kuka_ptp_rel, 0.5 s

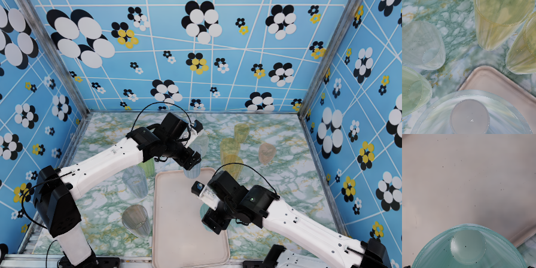R joints 51 59 48 -50 -4 -9, 151 -101 151, 24 41 -88, 87 -49 0, 80. L joints -43 102 91 -42 2 2, 342 -23 206, 41 -43 -80, -72 -69 0, 84. Camera -132 -79 889, 64 2 -77, 2 -100 -1

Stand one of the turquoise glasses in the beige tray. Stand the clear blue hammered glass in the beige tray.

R: PTP_REL {A1 0.42, A2 0.06, A3 0.05, A4 0.03, A5 0.20, A6 0.36}
R: GRIP(75.1)
L: PTP_REL {A1 -0.27, A2 0.14, A3 -0.34, A4 0.29, A5 0.04, A6 0.10}
L: GRIP(79.1)
